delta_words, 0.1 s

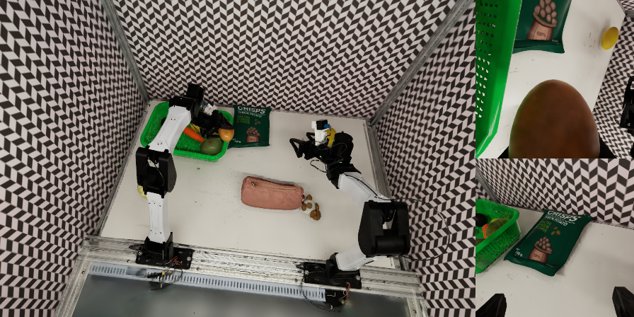R 262 788 559, -54 31 78, 84 24 48, 84. L -32 792 592, 72 69 8, 67 -73 15, 49. Camera 978, 2 86 51, 100 -2 0

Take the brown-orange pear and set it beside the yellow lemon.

R left 32 up 32 near 14 tipaway 5 cw 1 tipleft 6 open 1 L right 36 up 30 near 6 ccw 2 tipright 8 close 43
